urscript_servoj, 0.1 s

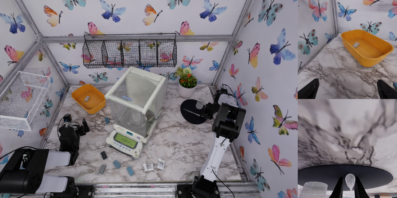R joints -23 133 102 -55 -21 102, 443 -424 16, 20 31 -93, -83 56 1, 20. L joints -2 82 10 56 -19 -5, 340 347 117, 92 29 -25, 30 -96 0, 94. Camera -122 -69 885, 63 0 -77, -1 -100 0
servoj([-0.3986, 2.3265, 1.7873, -0.9638, -0.3597, 1.7780]) # right
rq_move(200) # right
servoj([-0.0406, 1.4249, 0.1830, 0.9755, -0.3238, -0.0874]) # left
rq_move(0) # left

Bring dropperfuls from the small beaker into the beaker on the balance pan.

servoj([-0.3937, 2.3295, 1.7554, -0.9346, -0.3358, 1.7832]) # right
rq_move(251) # right
